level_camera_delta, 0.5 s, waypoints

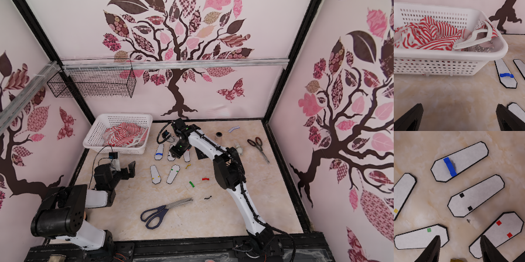R -114 820 563, -39 91 15, 50 7 86, 51. L -372 812 492, 8 38 92, 100 -7 -6, 94. Camera 894, 0 75 66, 100 0 0

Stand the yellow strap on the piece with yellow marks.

R554506464487522474501 L500500500
